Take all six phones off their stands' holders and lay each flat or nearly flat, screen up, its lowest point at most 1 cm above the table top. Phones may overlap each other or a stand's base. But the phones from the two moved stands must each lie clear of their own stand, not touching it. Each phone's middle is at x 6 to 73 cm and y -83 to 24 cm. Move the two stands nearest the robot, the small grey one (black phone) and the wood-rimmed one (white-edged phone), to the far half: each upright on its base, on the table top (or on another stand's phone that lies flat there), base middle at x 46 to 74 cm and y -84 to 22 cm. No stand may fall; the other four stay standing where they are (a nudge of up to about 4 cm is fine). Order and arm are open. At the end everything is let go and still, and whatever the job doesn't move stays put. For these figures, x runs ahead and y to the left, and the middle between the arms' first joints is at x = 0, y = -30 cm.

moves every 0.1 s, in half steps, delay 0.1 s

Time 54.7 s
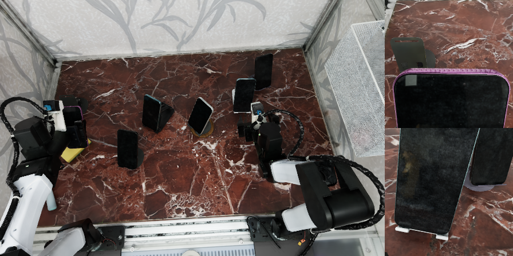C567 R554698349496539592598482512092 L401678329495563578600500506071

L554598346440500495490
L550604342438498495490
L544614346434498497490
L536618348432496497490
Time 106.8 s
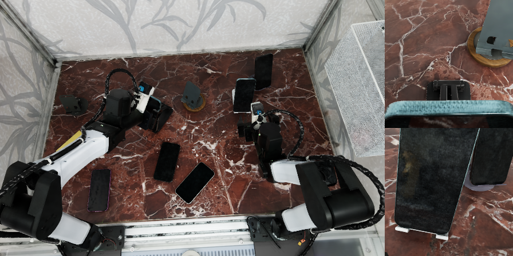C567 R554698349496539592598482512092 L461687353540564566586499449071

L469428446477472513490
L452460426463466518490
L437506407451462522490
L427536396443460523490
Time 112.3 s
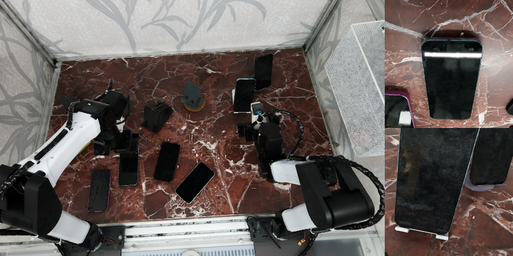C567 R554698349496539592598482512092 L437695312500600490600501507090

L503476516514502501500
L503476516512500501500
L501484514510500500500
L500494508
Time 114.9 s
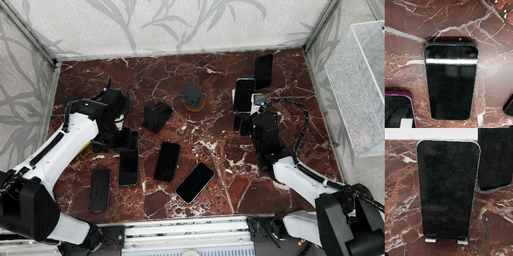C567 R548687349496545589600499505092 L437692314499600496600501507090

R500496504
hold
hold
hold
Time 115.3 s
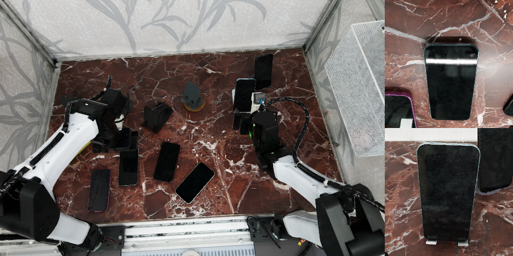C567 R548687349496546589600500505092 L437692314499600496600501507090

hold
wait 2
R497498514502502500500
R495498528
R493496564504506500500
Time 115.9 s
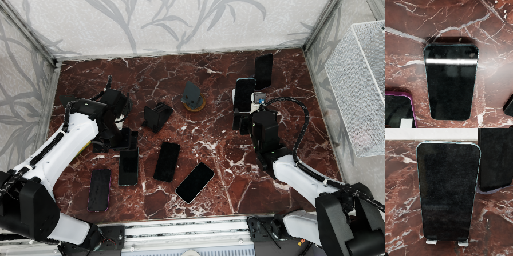C567 R547688350496547588600500505092 L437692314499600496600501507090

R491492592506508500500
R493492598508508500500
R502494588510508500500
R509498565510508500500
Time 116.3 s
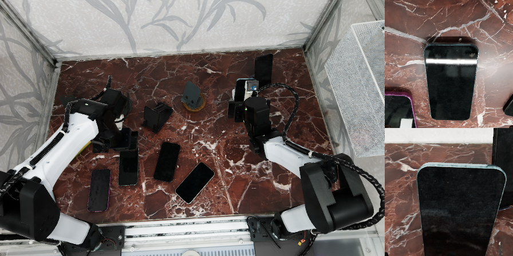C567 R544690365498548588600499503092 L437692314499600496600501507090

R510502551508506500500
R508498538508504500500
R507494530508504500500
R507490524508502500500
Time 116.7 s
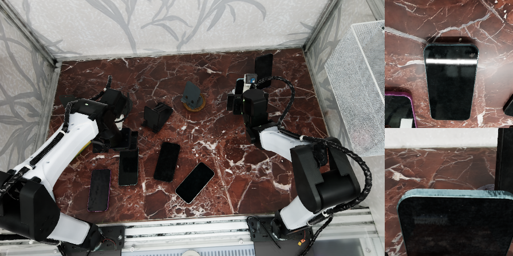C567 R545692371499548588600499501092 L437692314499600496600501507090

R507490518508502500500
R507490514508502500500
R506492510506500500500
R504490508506500500500
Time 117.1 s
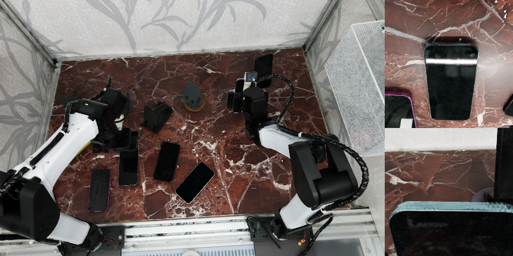C567 R545692372499547588600500501092 L437692314499600496600501507090

R504490508506500500500
R504490508506500498500
R504490508506500498500
R502492506
R502494504
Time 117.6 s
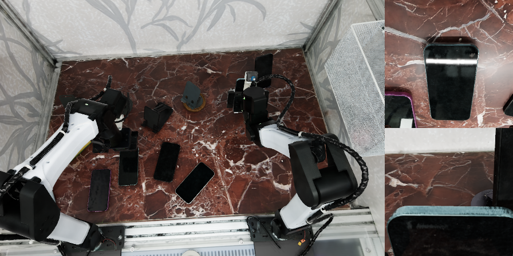C567 R545691372499546589600500501092 L437692314499600496600501507090

R502496502
hold
hold
hold
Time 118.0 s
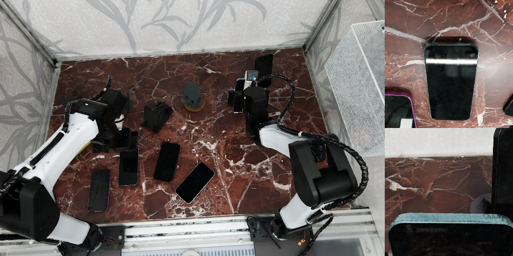C567 R546691373499544590600499501092 L437692314499600496600501507090

hold
R500502498500500500460
R500502500500500500460
R500502500500500500460
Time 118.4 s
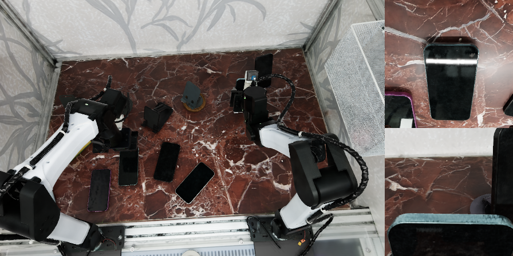C567 R546691373499544590600499501071 L437692314499600496600501507090

R500502498500500500460
R500502498500500500460
R500502500500500500460
R500490500
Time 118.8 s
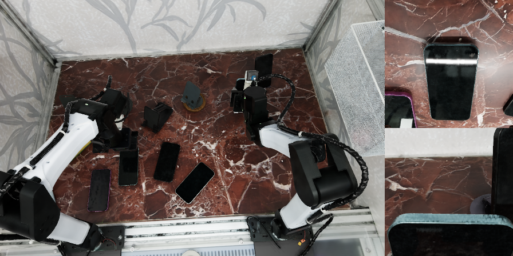C567 R546691373499544590600499501071 L437692314499600496600501507090

R500476498
R500452498
R500426498
R489412485490496502490
R475402473484494501490
R454428450468492502490
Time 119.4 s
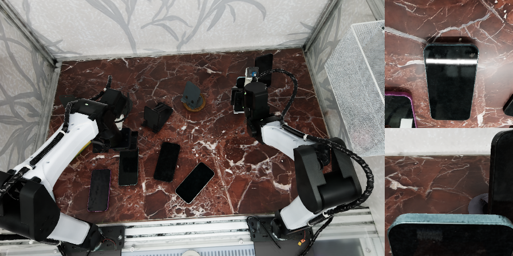C567 R546684373500549587600498501071 L437692314499600496600501507090

R440466425454492502490
R429524404436494501490
R433562391426498498490
R445588391420504496490
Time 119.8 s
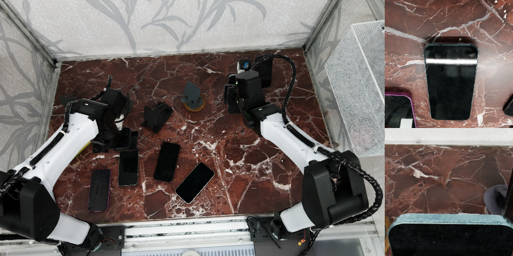C567 R534680364495567574600499507071 L437692314499600496600501507090

R453610396416506496490
R459626400412506494490
R465626398410506494490
R470606408418504494490
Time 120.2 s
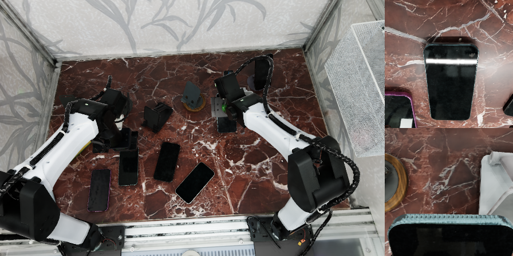C567 R526698354498590544600499506071 L437692314499600496600501507090

R474586417426502496490
R484562425436502497490
R489548431444500497490
R495536440454500496490
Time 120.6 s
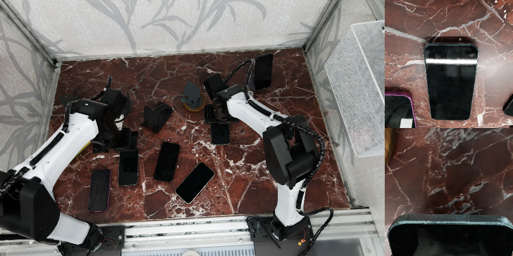C567 R522712349499599517600500506071 L437692314499600496600501507090

R501530444460500496490
R506520450470500495490
R508512454476500495490
R510506456480500495490
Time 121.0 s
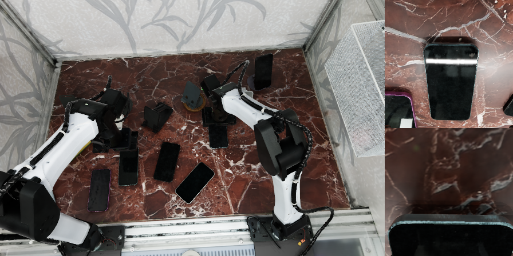C567 R521715347499600509600501506071 L437692314499600496600501507090

R510506458480500495490
R510506458480500495490
R510506458480500495490
R510504460482500493490
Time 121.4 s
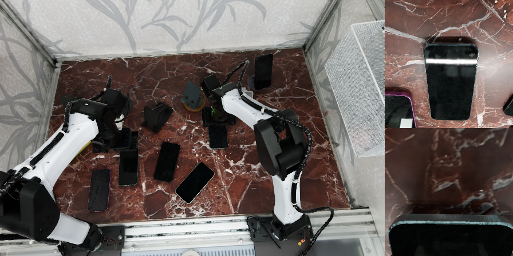C567 R521716347498600508600501506071 L437692314499600496600501507090

R510504460482500493490
R512504465484500493490
R510502468486500495490
R509500474488500495490
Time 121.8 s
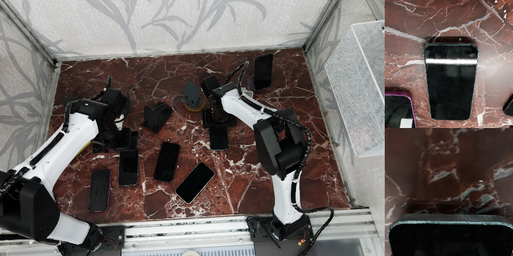C567 R521716344500600504600500506071 L437692314499600496600501507090

R505500482492500498490
R504500490
R502500496
hold
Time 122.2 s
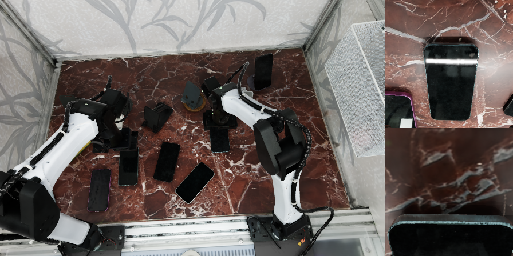C567 R522716343500600501600500506071 L437692314499600496600501507090

hold
hold
R500500500500500500521
R500500500500500500521
R500500500500500500519
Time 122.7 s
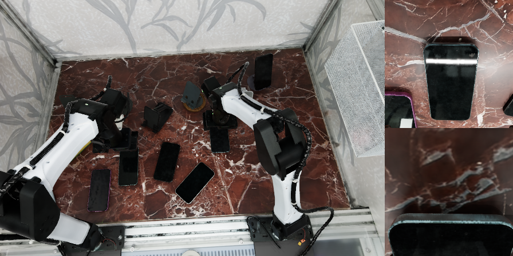C567 R522716342501600500600499506091 L437692314499600496600501507090

hold
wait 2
R498482504
R498464508504500500500
R511438517516496501500
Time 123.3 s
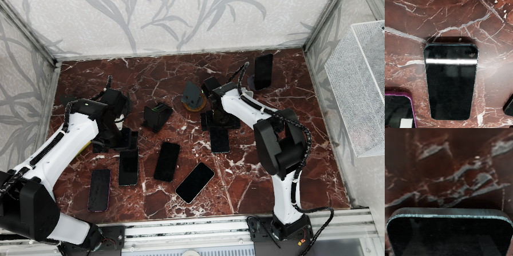C567 R522715342501600499600499506091 L437692314499600496600501507090

R527418523528492501500
R558396535542488504500
R582382546554484505500
R611382566562486505500
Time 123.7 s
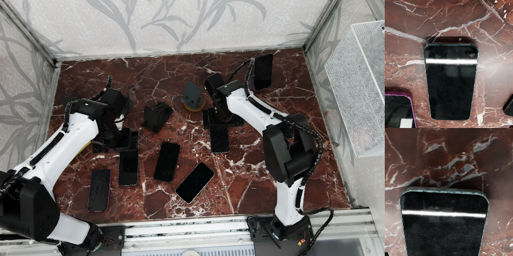C567 R527704343498599511600501510091 L437692314499600496600501507090

R623388574566484505500
R622398580568480505500
R620402582570478505500
R614406592572476508500
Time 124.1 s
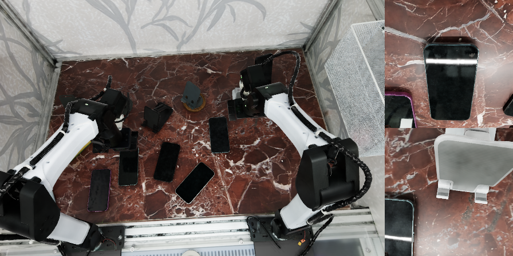C567 R549691351494593537599501513091 L437692314499600496600501507090

R607406597576472510500
R591414605574470512500
R577420608574470512500
R549432605566470509500
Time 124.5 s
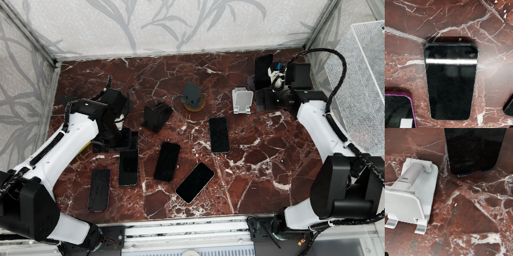C567 R568683363486579560598503519091 L437692314499600496600501507090

R529452602558470507500
R506476582542474504500
R495476570536480504500
R493460554532486502500
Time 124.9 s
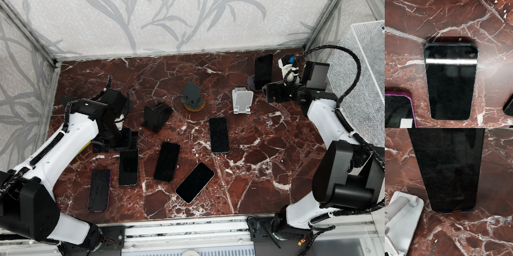C567 R572686372476570568596505529091 L437692314499600496600501507090

R500448544530492499500
R502448534526494497500
R505452530524496497500
R505454528522496497500
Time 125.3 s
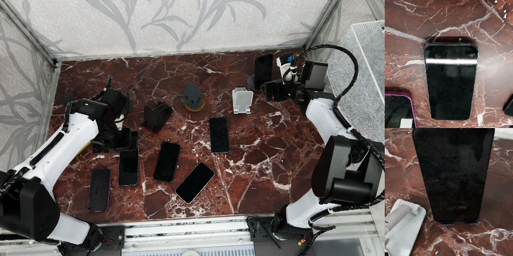C567 R571685374474567570595504531091 L437692314499600496600501507090

R505456528520496497500
R505460524518498499500
R505470518514500499500
R506484508508500498500
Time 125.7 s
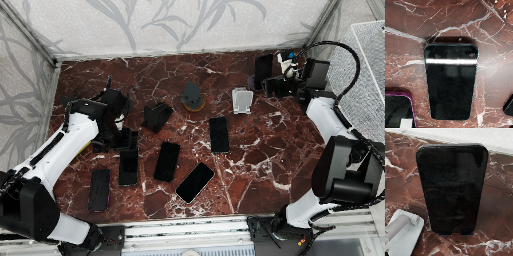C567 R571680378474561574595501533091 L437692314499600496600501507090

R504494502
hold
hold
hold
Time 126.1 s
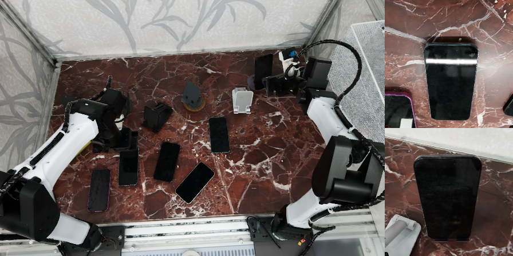C567 R572679378474560575594500533091 L437692314499600496600501507090

hold
R495506516
R488514533500500500500
R481528561502498500500
R474548581
R468556575
R471550561
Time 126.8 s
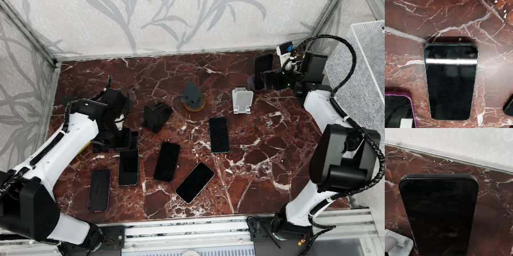C567 R569684389472559576594500535091 L437692314499600496600501507090

R480532543
R488522535
R489516527
R489520519
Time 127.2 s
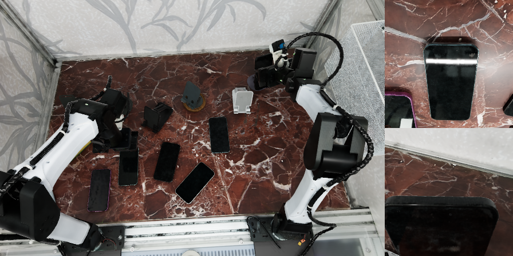C567 R568687394472559576594499535091 L437692314499600496600501507090

R489520511
R492520510
R492516508
R492516508
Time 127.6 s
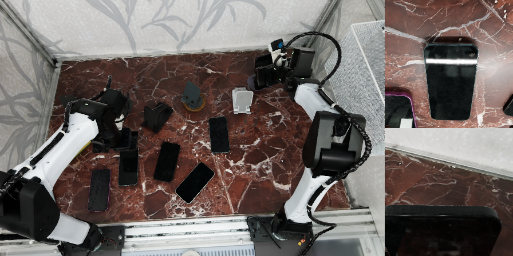C567 R567687395472559576594499535091 L437692314499600496600501507090

R492516506
R492516506
R494516504
R498510502
R502504502
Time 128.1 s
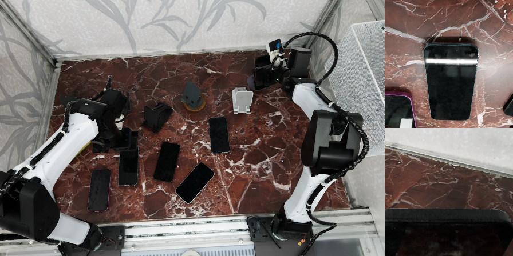C567 R566690396473560575594500534091 L437692314499600496600501507090

hold
hold
hold
hold
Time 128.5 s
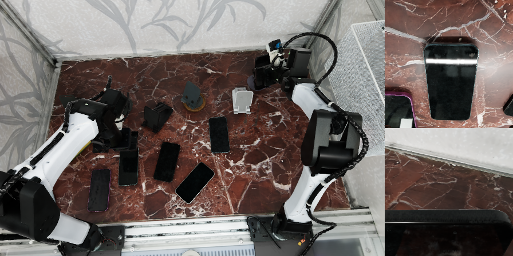C567 R566689396474560576594500533091 L437692314499600496600501507090

hold
R500500500500500500460
R500500500500500500460
R500500500500500500460
R500500500500498500460
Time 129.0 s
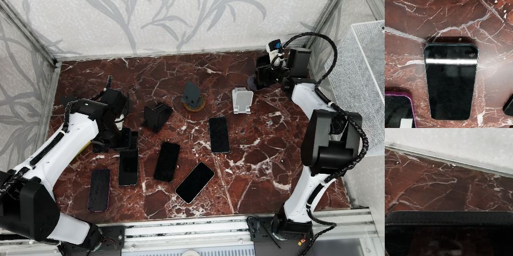C567 R566689396474560576594500533071 L437692314499600496600501507090

R500500500500498500460
R500500500500498500460
R500488498
R500474498
R500450498
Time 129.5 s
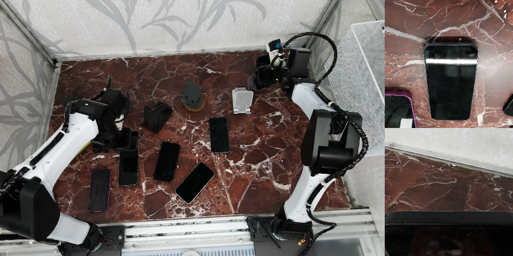C567 R566689396474560576594500533071 L437692314499600496600501507090

R500424498
R501406476496500498490
R504396452490498496490
R503410400476498491490
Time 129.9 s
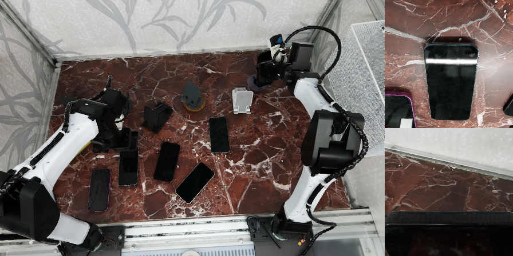C567 R566684395474564572594502533071 L437692314499600496600501507090

R501420366471500487490
R494450338463500482490
R487488321455500480490
R477536313447500481490
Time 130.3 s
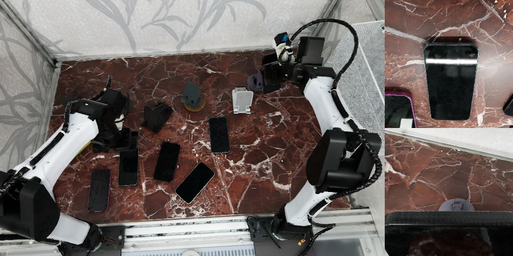C567 R566673377478574563595500532071 L437692314499600496600501507090

R473560310443500481490
R473570312443502481490
R475562317447502479490
R475560323451504480490
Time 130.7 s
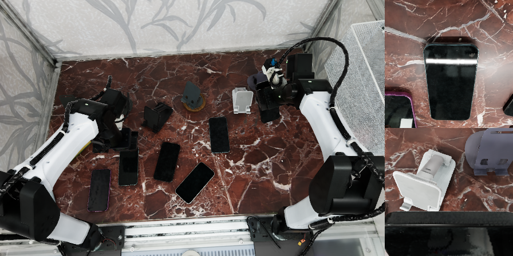C567 R560683352484590541594501534071 L437692314499600496600501507090

R477562325451506482490
R478570327451508482490
R480574327449508481490
R482578327449508479490
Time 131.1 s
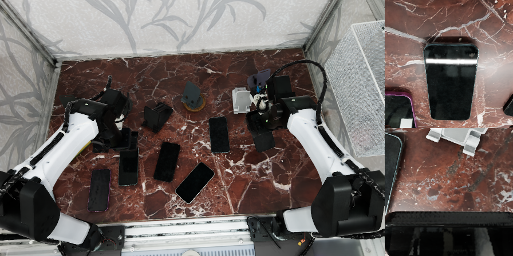C567 R553693329492598520594501535071 L437692314499600496600501507090

R484578329447508479490
R490572345451508480490
R497566360453510480490
R504560384459510482490
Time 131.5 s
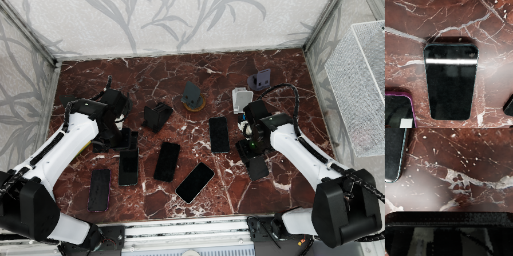C567 R547705309498600500594502535071 L437692314499600496600501507090

R511560398461508482490
R516554419467506484490
R517544437473504487490
R518530451481504489490
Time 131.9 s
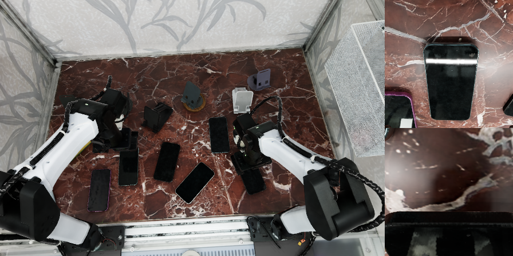C567 R546713302503599489595501532071 L437692314499600496600501507090

R518522457482502491490
R520514453484500491490
R520510453482500491490
R520508451482500491490
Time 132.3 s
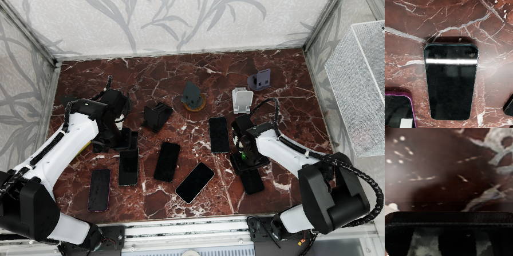C567 R546715302503599488595501531071 L437692314499600496600501507090

R521508449482500491490
R523508449482500491490
R523508449482500491490
R518506459484500493490
R511500473488498495490
R507498482492500496490
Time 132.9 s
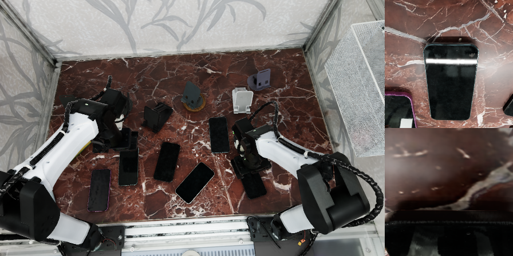C567 R547716299505599484595500531071 L437692314499600496600501507090

R507498484494500498490
R505498488
R504498494
R502498498
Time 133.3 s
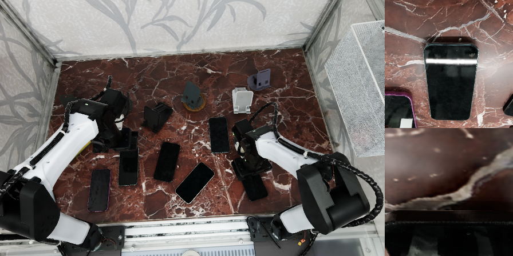C567 R548716297506598482595500531071 L437692314499600496600501507090

hold
hold
hold
hold
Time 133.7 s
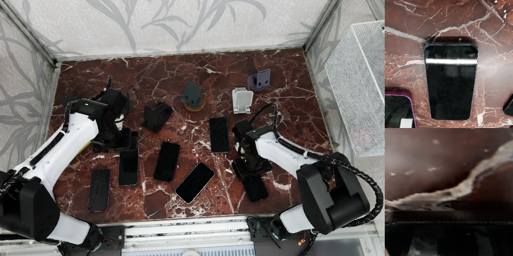C567 R548716296506598481595500531071 L437692314499600496600501507090

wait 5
R498498502500500500521
R498498502500500500521
R500498502500500500519
R500500504
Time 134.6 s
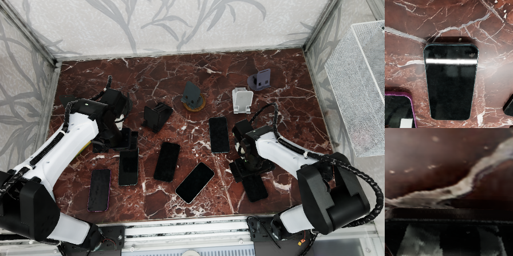C567 R548716296506598481595500531091 L437692314499600496600501507090

R498500504
R498500504
R496486508
R496474510
R495450512506498502500
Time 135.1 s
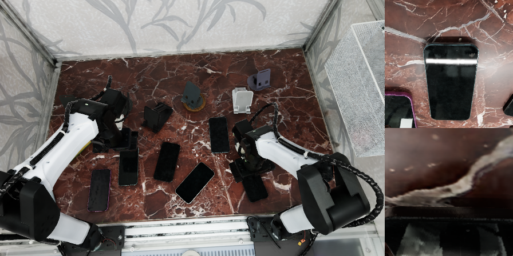C567 R548715296506598481595500531091 L437692314499600496600501507090

R498434508510498502500
R500418502514500503500
R502410500514500503500
R502420498512500503500
